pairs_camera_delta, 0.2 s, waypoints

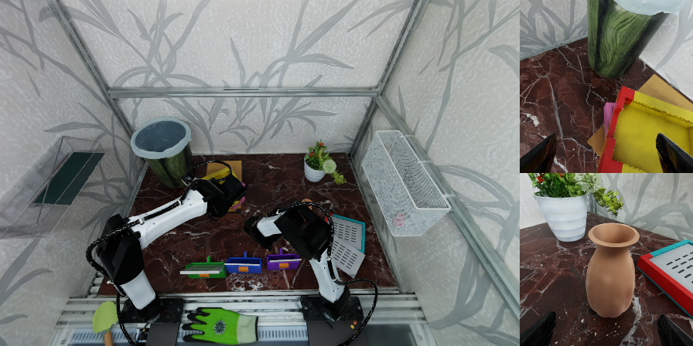R 148 190 921, 73 -33 60, 66 57 -48, 91. L -225 75 819, -55 -16 82, 65 -70 30, 90. Camera 893, 0 -64 -77

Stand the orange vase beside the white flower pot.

R: position x=+22 y=-7 z=+19 rotation rx=-2.4 ry=+1.1 rz=-1.8 grip=+1 | L: position x=-1 y=+0 z=+0 grip=+1
